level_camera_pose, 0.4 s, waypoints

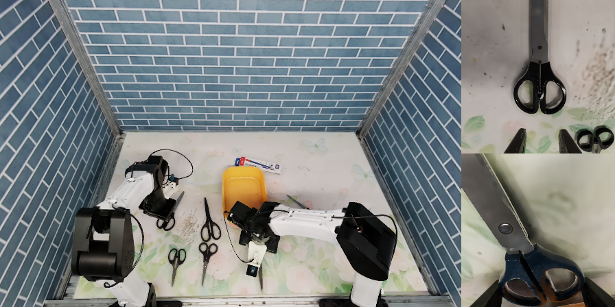R 109 865 326, 5 99 15, -96 1 27, 68. L -218 817 396, 1 100 -2, 94 -1 -34, 29. Camera 887, 1 77 64, 100 -2 0
R527716332505599515404501527068 L445704349501600498594499466029

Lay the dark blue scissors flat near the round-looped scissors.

R527717332505599516403501525080 L445704349501600498594498466027
